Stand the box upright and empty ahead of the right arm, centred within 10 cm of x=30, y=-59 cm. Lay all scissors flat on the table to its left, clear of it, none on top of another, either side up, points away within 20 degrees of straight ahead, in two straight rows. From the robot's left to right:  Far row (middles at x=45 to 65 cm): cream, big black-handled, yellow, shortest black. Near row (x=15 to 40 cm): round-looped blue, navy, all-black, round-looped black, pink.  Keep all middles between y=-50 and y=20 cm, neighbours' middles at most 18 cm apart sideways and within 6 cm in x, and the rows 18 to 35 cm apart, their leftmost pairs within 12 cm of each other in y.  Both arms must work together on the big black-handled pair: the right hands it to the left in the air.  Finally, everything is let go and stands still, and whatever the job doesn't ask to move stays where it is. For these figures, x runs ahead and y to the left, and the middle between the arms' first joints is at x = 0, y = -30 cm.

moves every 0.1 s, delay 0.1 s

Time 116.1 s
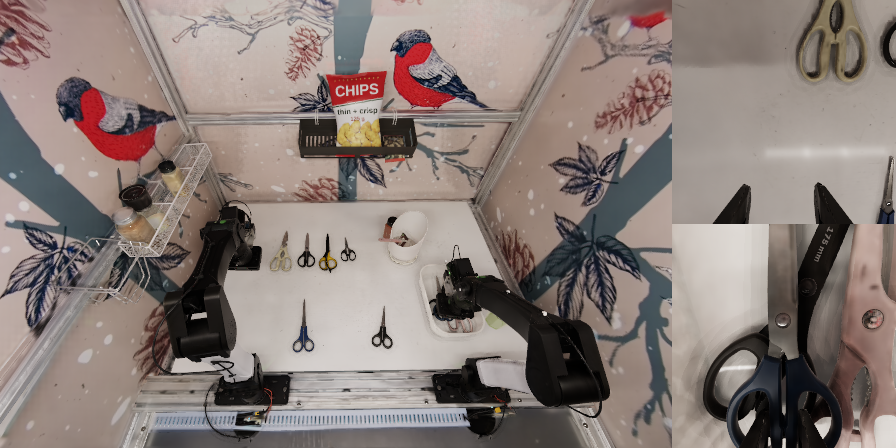C549 R587712337496599514599506489015 L431684363500598519600500500038

R500503497498500500485
R500503497498500500485
R501494493496500500490
R502486489494500499490
R502472489494500499490
R503459491495500499490
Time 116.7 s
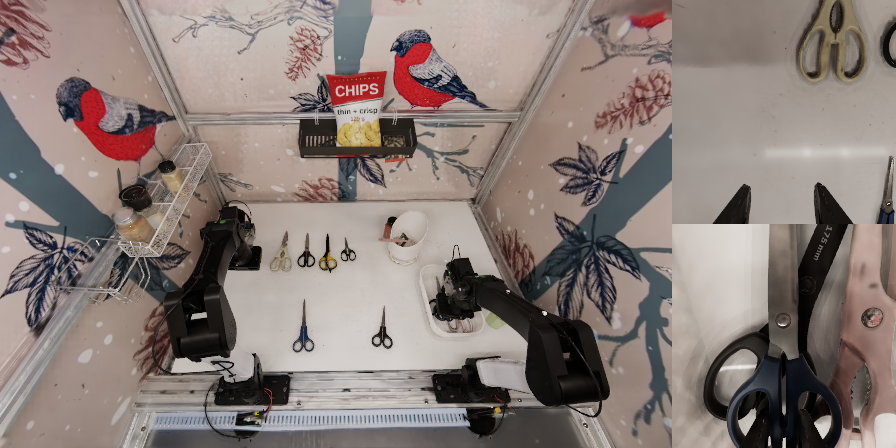C549 R587712337496599512599505489015 L431684363500598519600500500038

R502449500500500500490
R501445506504500500490
R502461502
R502476497
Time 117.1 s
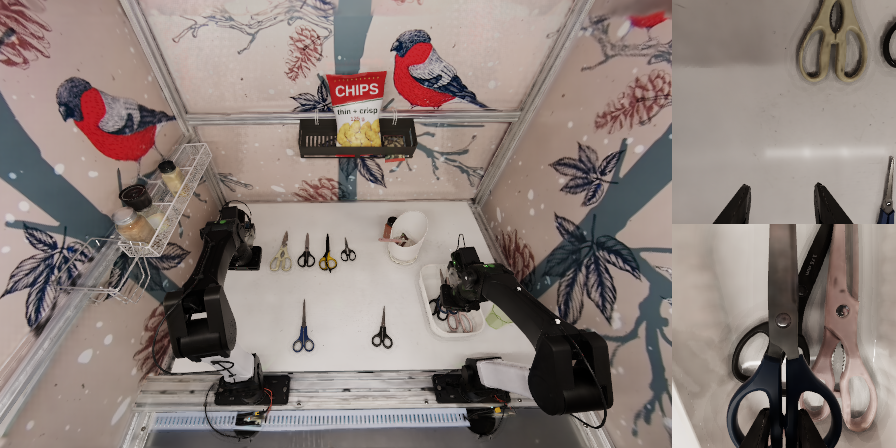C549 R587699339496599514599506488015 L431684363500598519600500500038

R502488493
R502490495
R502489499
R501489500
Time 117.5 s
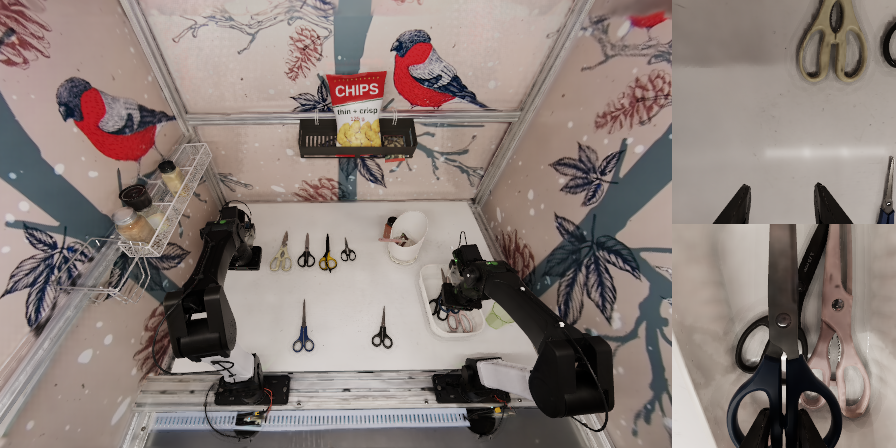C549 R587697337496599512599505488015 L431684363500598519600500500038

R501490501
R501492502
R501496501
hold
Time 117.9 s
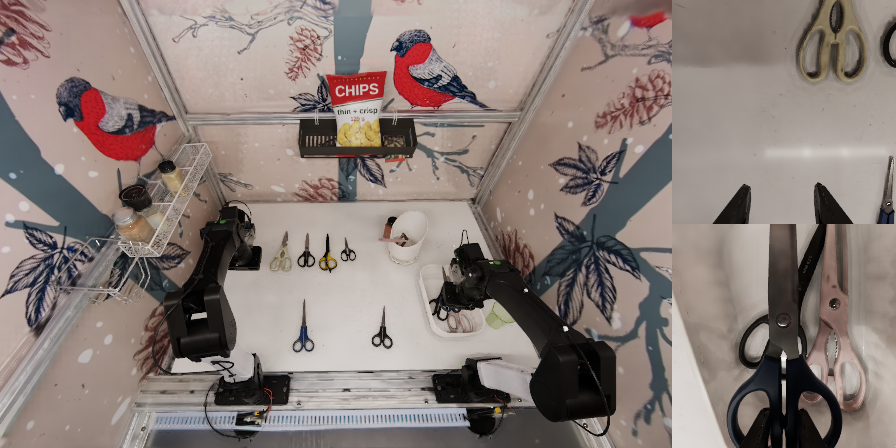C549 R587695337496599513599506488015 L431684363500598519600500500038

hold
hold
hold
R489500499
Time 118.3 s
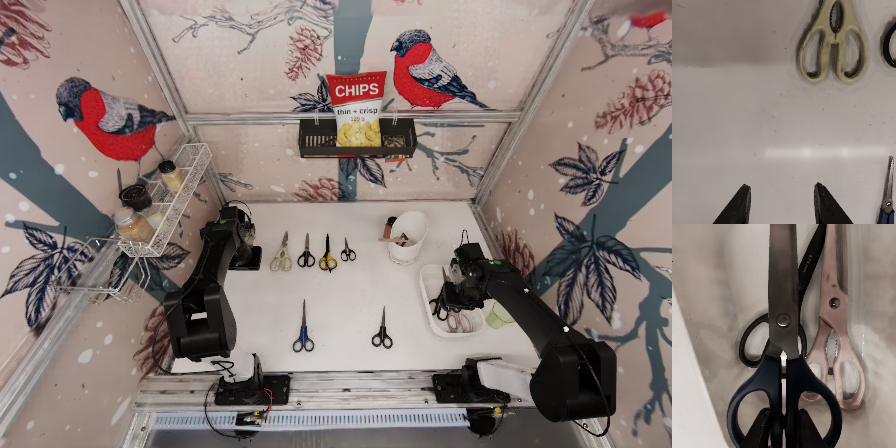C549 R587695337496599513599506489015 L431684363500598519600500500038

R478500496
R467500493500500500490
R463500491500502500490
R463500491501504499490
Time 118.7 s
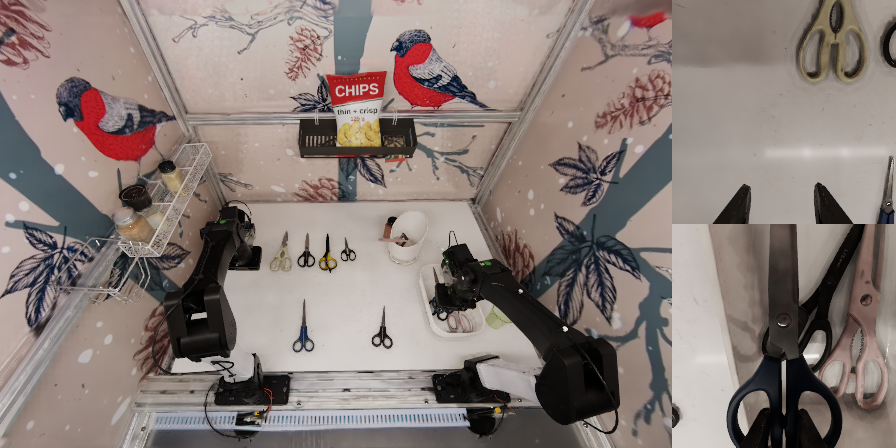C549 R579695336495599513600506495015 L431684363500598519600500500038

R464500492501506499490
R464500493501507499490
R464501494501508498490
R464503494501508498490
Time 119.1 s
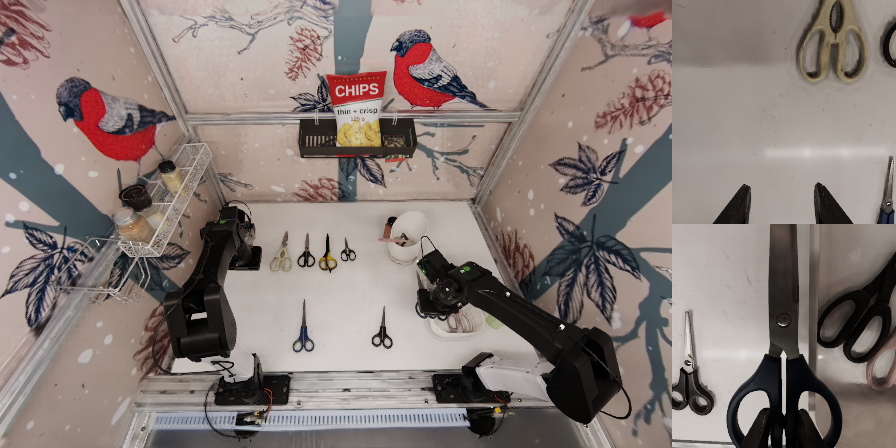C549 R565694332494599513600506499015 L431684363500598519600500500038

R464503495501508498490
R464502496502508498490
R462502497502507498490
R461502497503507499490
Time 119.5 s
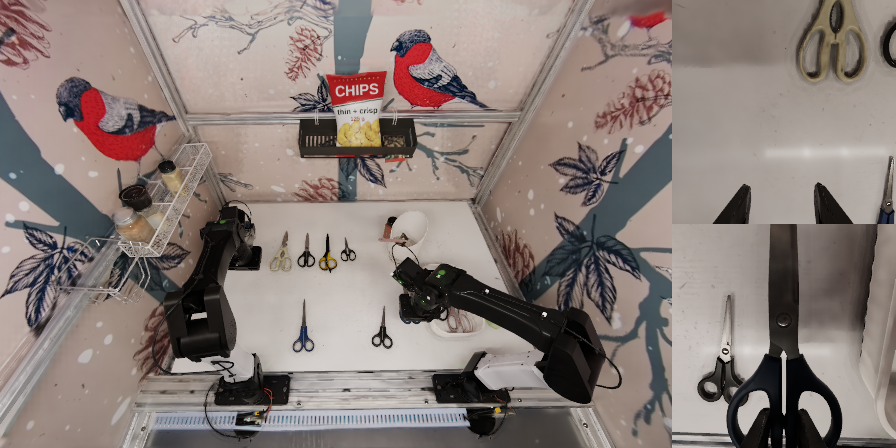C549 R552694328496599511600504499015 L431684363500598519600500500038

R461503497503506499490
R462505496503506499490
R461506496503506499490
R461508496503506498490
